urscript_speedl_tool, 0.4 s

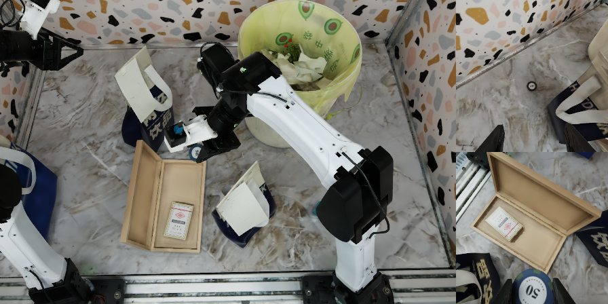R -72 636 295, -54 80 -24, -48 -6 87, 38. L -356 565 519, 53 63 56, 79 -13 -60, 56. Camera 843, -1 91 42, 100 1 0

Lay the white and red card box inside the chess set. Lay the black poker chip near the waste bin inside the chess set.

speedl(in_tool([-0.021, -0.008, 0.112, 0.23, -0.05, -0.16]), a=5) # right
rq_move(161) # right
speedl(in_tool([-0.049, -0.033, 0.102, -0.19, 0.02, 0.12]), a=5) # left
rq_move(100) # left
